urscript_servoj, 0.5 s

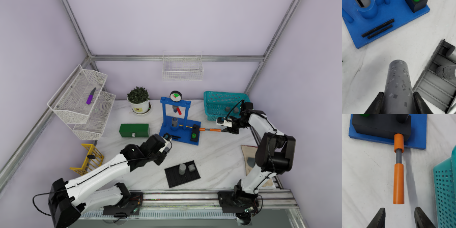R joints -10 100 76 -51 -30 -91, 381 -287 115, 30 44 -85, 95 -16 25, 39. L joints -49 62 49 -43 -7 -5, 201 100 156, 46 -35 -82, -66 -75 -5, 36. Camera -117 57 869, 63 -1 -77, -1 -100 0
servoj([-0.1788, 1.7538, 1.3310, -0.8925, -0.5184, -1.5892]) # right
rq_move(148) # right
servoj([-0.8549, 1.0780, 0.8574, -0.7433, -0.1237, -0.0834]) # left
rq_move(156) # left

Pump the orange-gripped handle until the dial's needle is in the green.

rq_move(147) # right
servoj([-0.7173, 1.0900, 0.5164, 0.1465, -0.0940, 0.0063]) # left
rq_move(184) # left
